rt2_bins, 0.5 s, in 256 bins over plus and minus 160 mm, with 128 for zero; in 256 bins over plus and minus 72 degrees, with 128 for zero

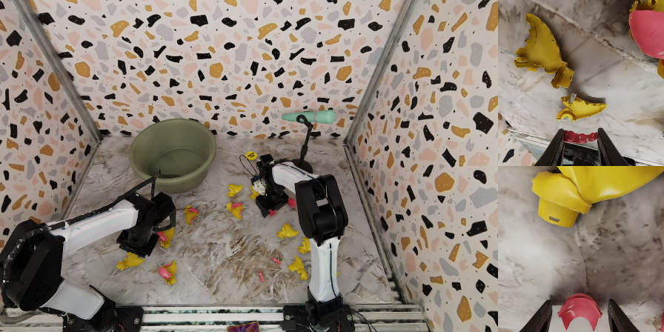R 353 -189 17, -2 0 -100, 54 -84 -1, 54. L 179 251 65, -4 36 -93, -26 -90 -34, 31. Camera -161 -72 876, 65 -4 -76, -2 -100 3

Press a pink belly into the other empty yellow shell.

0 128 128 128 128 128 128 105 120 123 125 128 130 109 255
